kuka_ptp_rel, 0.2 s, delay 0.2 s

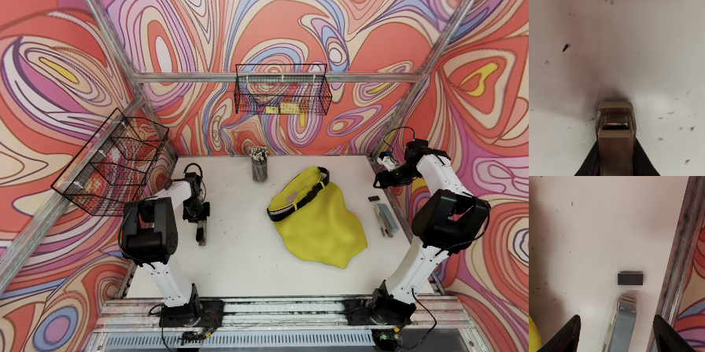R joints -21 118 107 -64 -9 -30, 438 -447 137, 30 6 -95, 17 -99 0, 66. L joints 5 109 71 -53 0 -4, 330 336 28, -2 0 -100, 16 -99 0, 25. Camera -55 64 795, 64 0 -77, -1 -100 0

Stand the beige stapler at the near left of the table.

R: GRIP(66.8)
L: PTP_REL {A1 -0.01, A2 -0.06, A3 -0.05, A4 0.04, A5 -0.05, A6 -0.26}
L: GRIP(64.0)
